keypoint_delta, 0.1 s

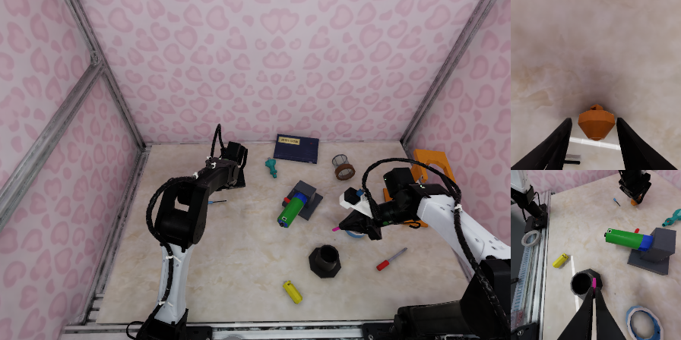R 248 704 368, -75 66 6, 21 15 96, 4. L -103 839 621, -9 88 46, 98 0 19, 62. Camera 871, 0 78 63, 100 0 0

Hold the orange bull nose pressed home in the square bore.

R500500500501501504499499496 L500502500505499500496499500
